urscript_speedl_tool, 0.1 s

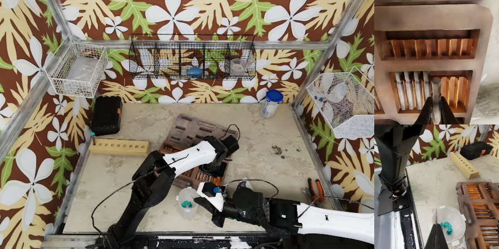R 33 657 217, -85 41 33, 36 1 93, 2. L 105 832 392, 3 100 9, 92 0 -38, 10. Camera 885, 0 78 63, 100 0 0

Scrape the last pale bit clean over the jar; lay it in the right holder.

speedl(in_tool([0.000, 0.000, 0.000, 0.00, 0.00, 0.00]), a=5) # right
rq_move(255) # right
speedl(in_tool([0.010, 0.009, 0.036, -0.07, 0.06, -0.01]), a=5) # left
rq_move(255) # left
